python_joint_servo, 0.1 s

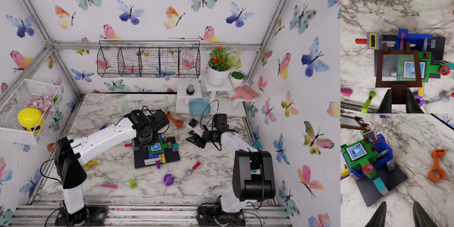R joints 0 90 52 -22 -48 -53, 340 -182 131, 34 74 -58, 91 -42 0, 37. L joints -52 110 104 -77 -15 -65, 276 28 182, 28 7 -96, 24 -97 0, 21. Camera -125 -75 881, 63 -1 -77, 0 -100 1
right.servo_j([-0.007, 1.571, 0.903, -0.388, -0.830, -0.919])
right.gripper.move(0.037)
left.servo_j([-0.899, 1.926, 1.822, -1.342, -0.264, -1.135])
left.gripper.move(0.021)

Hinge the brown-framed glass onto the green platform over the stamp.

left.servo_j([-0.958, 1.952, 1.866, -1.364, -0.284, -1.186])
left.gripper.move(0.000)
